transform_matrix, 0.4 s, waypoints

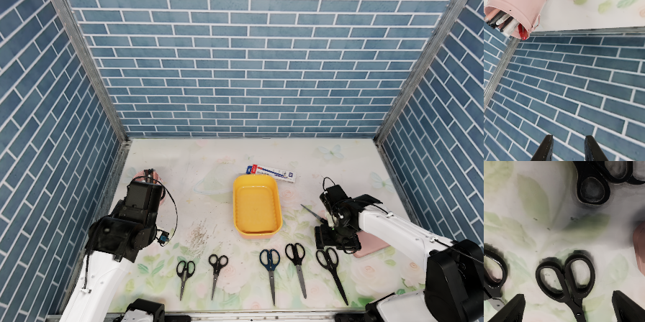R 216 -225 60, 1 0 -100, -4 -100 0, 74. L 218 382 264, 53 62 -59, -85 41 -33, 26. Camera -118 78 887, 64 -2 -77, -1 -100 2
right matrix: 0.999 -0.044 0.011 0.216 -0.044 -0.999 -0.001 -0.225 0.011 0.001 -1.000 0.060; gripper: 0.074
left matrix: -0.039 -0.850 0.526 0.218 -0.672 0.411 0.615 0.382 -0.739 -0.329 -0.587 0.264; gripper: 0.026

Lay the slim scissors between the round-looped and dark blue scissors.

right matrix: 0.923 0.385 -0.009 0.259 0.385 -0.923 -0.006 -0.232 -0.010 0.002 -1.000 0.063; gripper: 0.057
left matrix: -0.039 -0.850 0.525 0.218 -0.672 0.411 0.616 0.382 -0.740 -0.329 -0.587 0.264
